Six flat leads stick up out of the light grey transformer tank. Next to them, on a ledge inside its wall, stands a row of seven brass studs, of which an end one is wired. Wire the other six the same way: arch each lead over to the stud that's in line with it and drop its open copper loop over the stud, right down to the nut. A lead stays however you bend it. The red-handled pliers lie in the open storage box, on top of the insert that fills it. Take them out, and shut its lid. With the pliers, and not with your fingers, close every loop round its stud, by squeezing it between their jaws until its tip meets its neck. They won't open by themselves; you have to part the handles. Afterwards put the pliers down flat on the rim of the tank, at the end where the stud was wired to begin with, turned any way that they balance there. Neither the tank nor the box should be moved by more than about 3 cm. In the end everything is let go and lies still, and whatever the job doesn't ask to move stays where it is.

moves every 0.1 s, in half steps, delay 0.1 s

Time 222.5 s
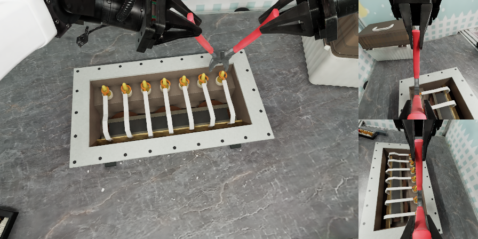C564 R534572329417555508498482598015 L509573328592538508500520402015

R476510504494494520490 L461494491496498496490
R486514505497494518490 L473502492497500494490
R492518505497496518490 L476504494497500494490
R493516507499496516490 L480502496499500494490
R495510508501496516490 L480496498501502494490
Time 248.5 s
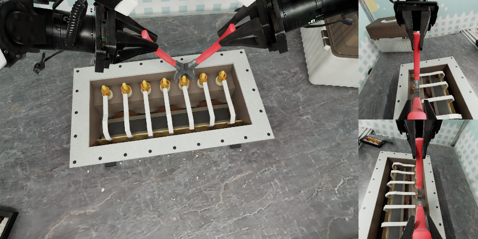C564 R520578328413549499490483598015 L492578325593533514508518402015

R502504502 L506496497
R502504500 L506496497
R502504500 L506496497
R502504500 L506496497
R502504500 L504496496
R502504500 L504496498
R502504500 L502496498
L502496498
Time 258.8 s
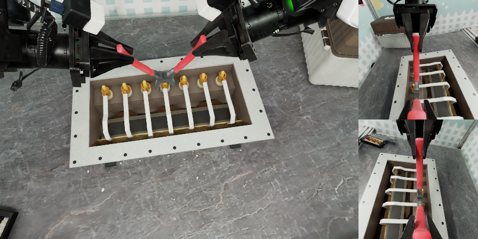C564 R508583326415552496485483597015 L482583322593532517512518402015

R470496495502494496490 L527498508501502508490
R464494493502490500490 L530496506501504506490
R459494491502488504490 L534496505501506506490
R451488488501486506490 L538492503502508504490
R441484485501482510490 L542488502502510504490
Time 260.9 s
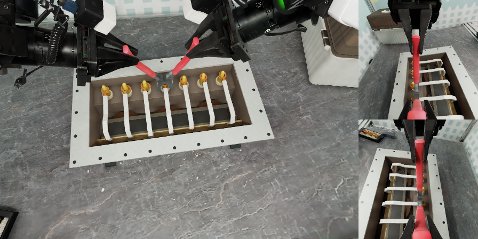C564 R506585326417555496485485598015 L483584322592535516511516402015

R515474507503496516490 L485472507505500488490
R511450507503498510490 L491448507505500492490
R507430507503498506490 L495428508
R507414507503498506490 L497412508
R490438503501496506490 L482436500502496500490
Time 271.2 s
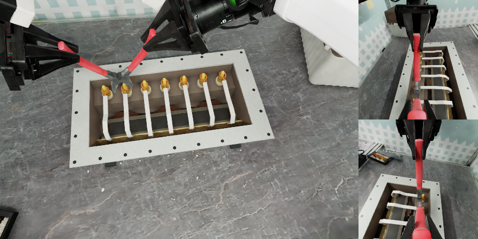C564 R486579326411542483475486596015 L460577319589537527523514404015

R506494499508504495490 L504498498511508493490
R506494499508504495490 L504496496511508493490
R506492499508504495490 L506494497511508493490
R506492499506504495490 L506494497511508493490
R506496499506502497490 L506496497509506493490
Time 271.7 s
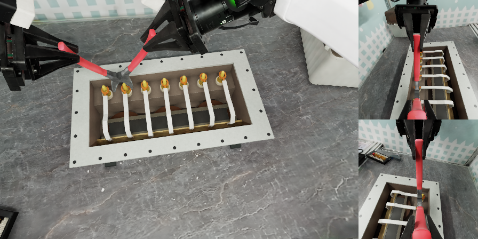C564 R486579326411543485476485596015 L460577319589536527522516404015

R506500501 L504500498506506495490
R504504500 L504502498504504496490
R502504500 L504502498
R502506500 L504502498
R502504500 L504502498
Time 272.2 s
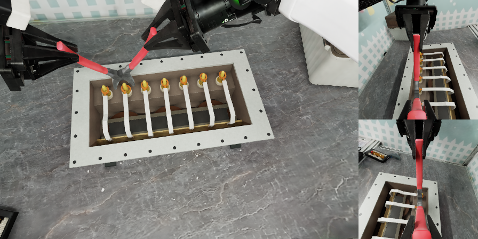C564 R487578326412544486476482596015 L460577318590534527522518404015

L504500500
L504500498
L504498498
L504498498
L504498500
R500500500 L504504500498500500490
R502502500500500498490 L502512502498498502490
R502508500 L502518502
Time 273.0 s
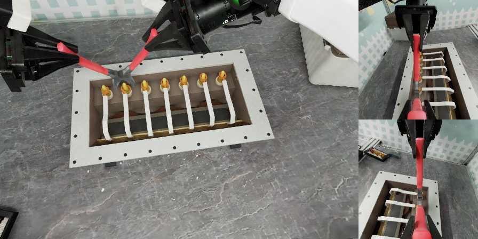C564 R487579326412545486476482595015 L460578318591533526521518404015

R500512500 L500520504
R498516502 L500522504
R498516502 L498522506499496506490
R498516502 L498522506499496506490
R498514502 L498520506499496506490
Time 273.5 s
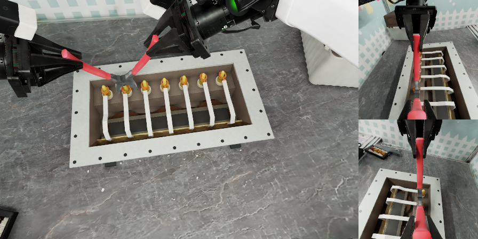C564 R487583325413546485476484596015 L460582318591532526522517404015

R492506499506500499490 L503512508499498510490
R488498497506500497490 L507504509499498512490
R482492495506500495490 L511500509499496514490
R479490492507500493490 L515498509498496518490
R469482489508496495490 L519492508499498516490
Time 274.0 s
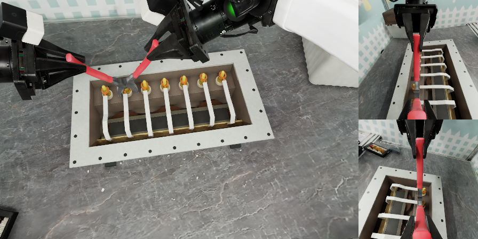C564 R487584325414549487476484596015 L461584318590534526521517404015

R461476485508492497490 L522488506499500514490
R455472480506490501490 L528486506499500514490
R452470476506488504490 L532484505499502512490
R446464471507484509490 L538480505501504510490
R437456465509480513490 L544476504501506508490
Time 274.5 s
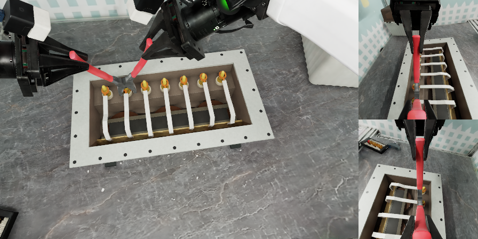C564 R485583325417554488476484596015 L462582319589538525520517404015

R427450460509478517490 L550472502501508506490
R420444453508474521490 L552470500504510504490
R424446453508474523490 L546472500504510502490
R425448456508474525490 L542476500504510500490
R426454454508474525490 L542480498504510500490
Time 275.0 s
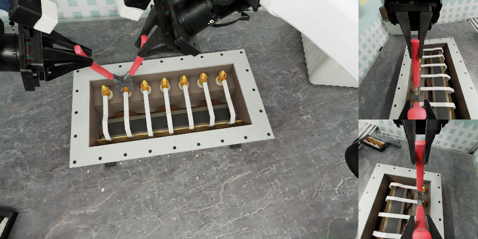C564 R483581325419558489475484596015 L464580319588541525520517403015

R426456454508474525490 L542484498504510500490
R426458454508476525490 L542484498504510500490
R426458452508476525490 L542484498504510502490
R435468458508478523490 L536492499504508504490
R445476465506482519490 L528500498501504506490
R454486472507486517490 L522508500501502506490
R464494477507488513490 L514514499501500508490
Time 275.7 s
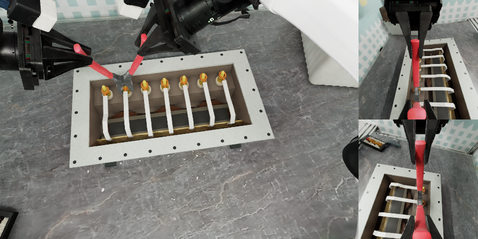C564 R483582325419558489475484596015 L464580319588541525520517403015

R471502484505492510490 L508520501499498510490
R481504488505496506490 L500520500499496512490
R489502493503496510490 L492518499499496506490
R494502496501494514490 L486518499500494502490
R500502500498494518490 L480516500498494498490
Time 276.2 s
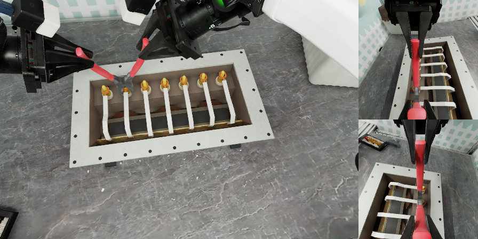C564 R484584325418556489476483595015 L464582319588540525519518404015

R504500500498494520490 L476514500498494496490
R508494503498496520490 L474508500501496494490
R511490507498496520490 L468504501503496490490
R507464509501498514490 L474478504501496494490
R503442506501500510490 L479456506
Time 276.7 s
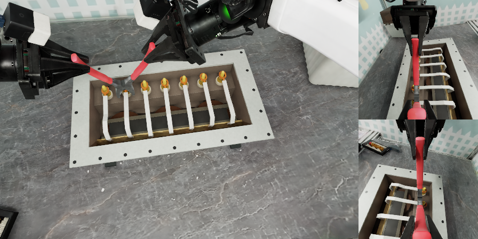C564 R486585325413548486475483595015 L461583318591533525520518404015

R501422506 L485438507
R501410506 L487426507498494504490
R522436504500504502490 L509452509496496504490
R540470503494506499490 L529486510490498503490
R556494503492506499490 L547510514486500505490
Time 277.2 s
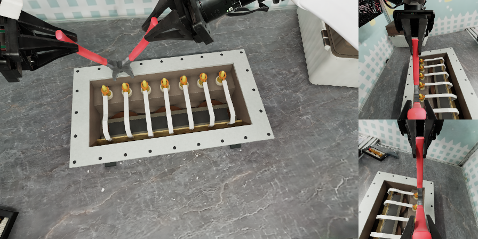C564 R488573326412547488476479595015 L462571319592530525518522404015

R568494504494510498490 L557512519488500505490
R574492506498510496490 L562512521494502505490
R572492508502510496490 L562512523496500506490
R567492510502510496490 L558514525498500506490
R561494511502510498490 L550514524498498506490
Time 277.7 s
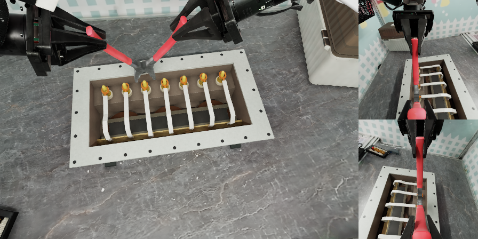C564 R502573326413548491481483597015 L475571321594528518513518403015

R551492510504508498490 L540514525498498506490
R533492509504506500490 L524512522498494506490
R519500508 L508518519497492508490
R509504507 L501524516497490508490
R505508506 L497528516497490508490
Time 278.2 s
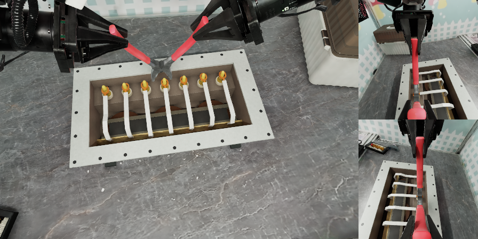C564 R508574327413549493484484597015 L481573322595527515510518402015

R503510508 L497530516499490508490
R503504508506502502490 L495524516499490508490
R503502508508502503490 L495522516501492508490
R503502510508502503490 L495522516501492508490
R503502510508502503490 L497520516501492508490
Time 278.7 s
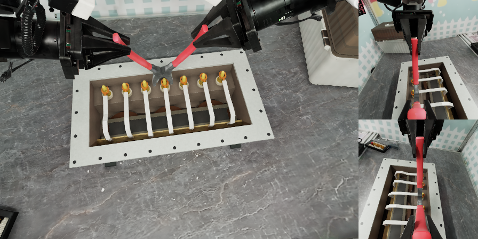C564 R508578326413549493484485597015 L481576321595528514510517402015

R501498510506502501490 L497518516499492508490
R501494510506502501490 L497514516499492506490
R501492508506502501490 L497512516499492506490
R501492508506502501490 L497512516499492506490
R501492508506502501490 L497512514499492508490
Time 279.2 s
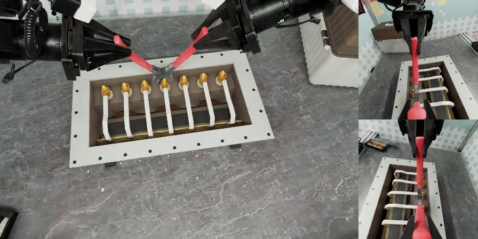C564 R508578327413549493484484597015 L481577322595527515510518402015

R501492506 L497510514497492508490
R501492506 L495510512498492506490
R502492504 L495510512498492506490
R502490504 L493510509496492506490
R500490502 L493508507496492506490
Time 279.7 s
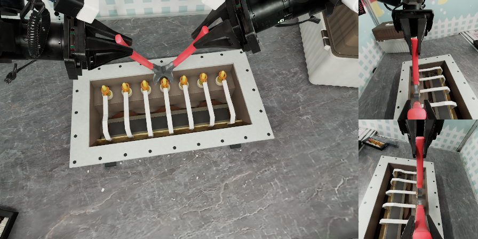C564 R508579327413550495484482597015 L482578323595528516510520403015

R500490500 L492508505496494504490
R500490500 L492508505496494504490
R500490500 L494506503496496502490
R500490500 L494506501
R498490498 L494504499
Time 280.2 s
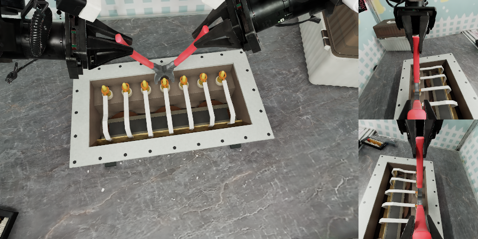C564 R509579328414550495485483597015 L482578323594530517512518402015

R498490498 L494504499
R498490498 L496504500
R498490498
R498492498
R498492498
R496502500
R496512502500498498490 L500502498502500498490
R496518502 L500508498
R496524500 L500514498
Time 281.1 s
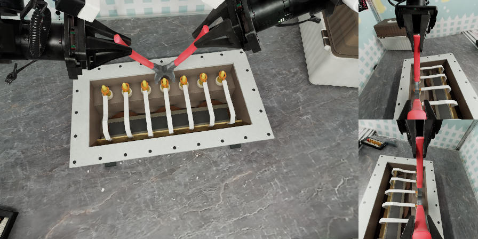C564 R509579328414551495485483597015 L481579323594529517513518402015

R494528499 L502516498
R494532499 L502518498
R494532501 L502518500
R494530501 L504516502
R490522501502500498490 L508508501504502504490
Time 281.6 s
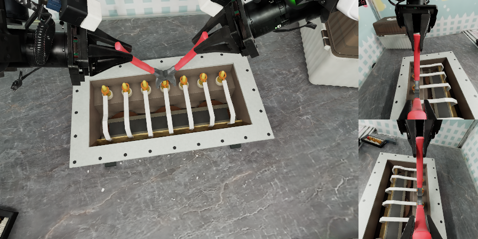C564 R509583328414551495484484597015 L481583323594529518513517402015

R484514499502500494490 L514500501503502508490
R480508496503500492490 L518496500503502510490
R478504496503500490490 L524492500503502512490
R472496494505496492490 L530486501503504510490
R467490489504494494490 L534480499505506508490
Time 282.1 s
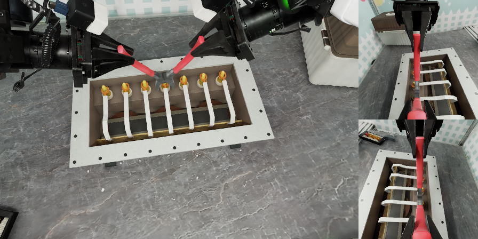C564 R507584327416554496484483597015 L482584323592534519513517402015

R459488487502492498490 L539480495503508506490
R451490482500488502490 L541482491502510504490
R446486477499486506490 L543480490502512502490
R436482473499482510490 L549478486502514500490
R426480468499478514490 L556476483502518498490
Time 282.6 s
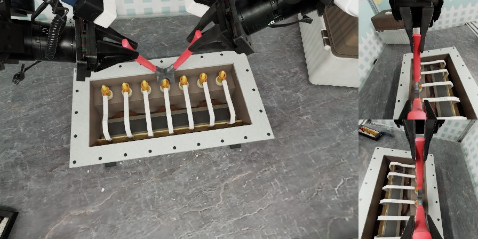C564 R506581327419559499485481597015 L484581324590538520513520403015

R419476463499474516490 L562474479502520496490
R423480463498474518490 L560474479504520494490
R429484466498474518490 L558478479505522492490
R435486464500474520490 L556482479505522490490
R437486465500474520490 L556480479505522490490
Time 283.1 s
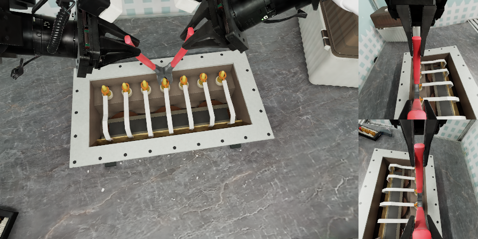C564 R503579327421561500485481597015 L484580324589542520513520403015

R439486465500474520490 L556482479505522488490
R439486465500474520490 L556482479505522488490
R452496472499478516490 L548488482503520490490
R466504477499482512490 L542496483503516492490
R475512482499486510490 L533502487502514494490
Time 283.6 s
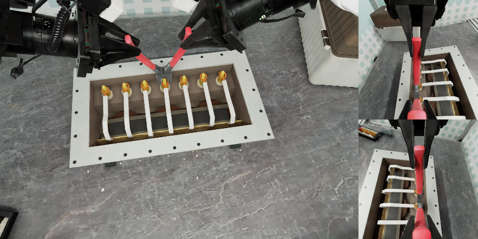C564 R503579327421561499485481597015 L484580324589542521513520403015

R483520487498488506490 L527510490501512494490
R493528491498492504490 L519516492500508496490
R502536496498494502490 L512524495500506498490
R510536497496494506490 L506522495501506494490
R518534498495494510490 L502520494499506492490
R524532500495496512490 L499516492499506488490
R528528500495496512490 L495512492499508486490
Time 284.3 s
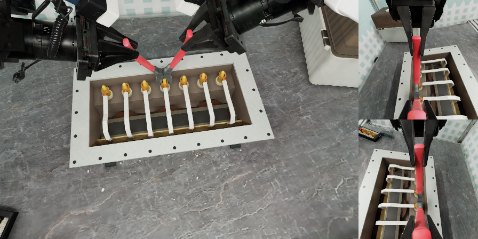C564 R503582328418557498485481597015 L483583324590538521514520403015

R532522499495498512490 L493506493500508482490
R536518501495498514490 L491500493500506482490
R532492499495498510490 L497474494499506484490
R528466498 L502448494501506490490
R524446496 L505428492501506492490
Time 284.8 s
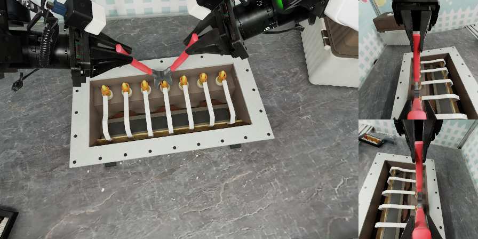C564 R505582328414551495484483597015 L480583324593532519514518403015

R520434496 L503414492502504494490
R509452487 L494432479500500498490
R498474478494494499490 L489454469496496498490
R490492471492492499490 L481470460494494499490
R486496471492492497490 L476476456494494499490
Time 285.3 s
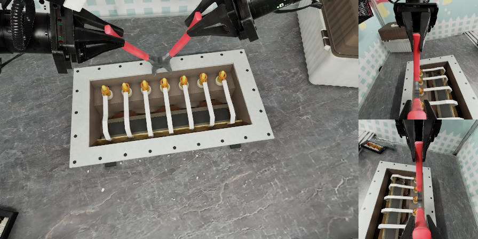C564 R504570326413550495483480596015 L478572321593529521515521403015

R488500473492492497490 L475480458494494499490
R492502477494494498490 L479482462496494498490
R496506482494494498490 L485486469496496498490
R501512488494496498490 L492490477
R505510490494498498490 L495488484
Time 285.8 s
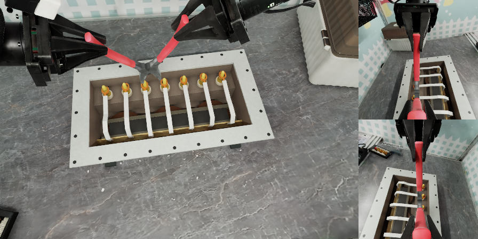C564 R499568321414549491479481596015 L474569315592529525519520404015

R503510490494498498490 L494488481496500498490
R503508490496496498490 L492488479
R503506490 L492486477498498498490
R503504490 L492484477
R505508490 L494488481
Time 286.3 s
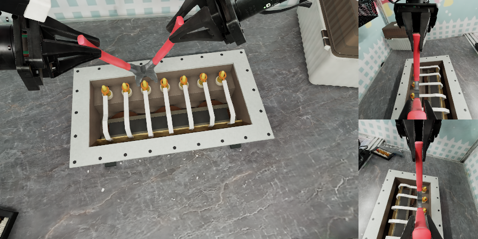C564 R497567319414549489477481596015 L471568313592529526521520404015

R508508495 L499488486
R512508499 L503488490
R514508499 L503488492
R514508501 L503488492
R514508501 L503488492
R512508499 L503488492
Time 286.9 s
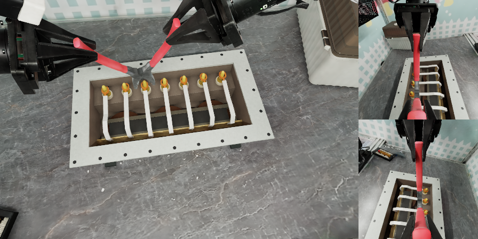C564 R497567319414549488477482596015 L471568312592530526521519404015

R512508499 L502490494
R512508501 L504490494
R512508501 L504490496
R510508503 L504490498
R508510503 L504490498
